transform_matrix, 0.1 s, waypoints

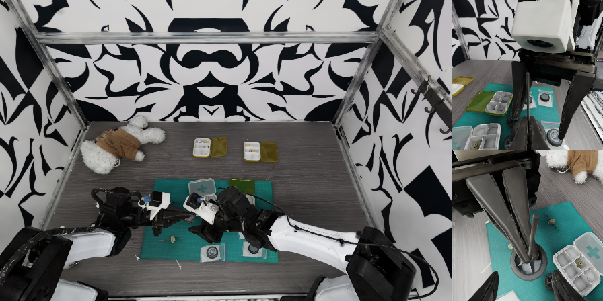R 216 35 148, 28 76 -58, 94 -35 0, 54. L 227 66 167, 7 -99 -8, -100 -7 1, 1. Camera -109 -33 892, 62 -3 -79, -2 -100 2
right matrix: 0.204 0.938 0.280 0.216 0.546 -0.347 0.762 0.035 0.812 -0.003 -0.583 0.148; gripper: 0.054
left matrix: 0.014 -0.997 0.071 0.227 -0.076 -0.072 -0.995 0.066 0.997 0.009 -0.077 0.167; gripper: 0.001

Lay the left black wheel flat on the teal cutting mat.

right matrix: 0.232 0.923 0.307 0.225 0.537 -0.385 0.751 0.052 0.811 -0.010 -0.585 0.151
left matrix: 0.006 -0.997 0.078 0.227 -0.079 -0.078 -0.994 0.066 0.997 0.000 -0.080 0.168; gripper: 0.000
